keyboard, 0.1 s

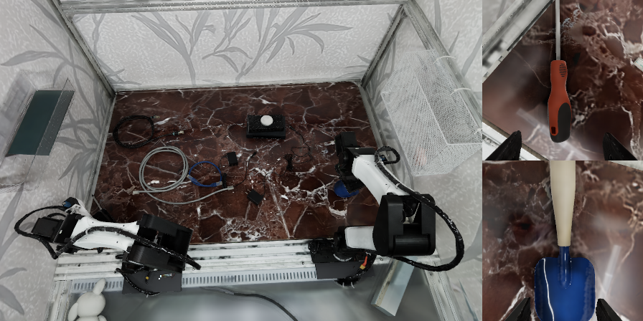R 379 872 384, 41 90 13, 32 -1 -95, 52. L -450 853 226, -18 89 42, 75 -15 64, 64. Camera 939, -1 88 47, 100 1 0

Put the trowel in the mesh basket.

R> d9 f7 w3 l1 L> x1
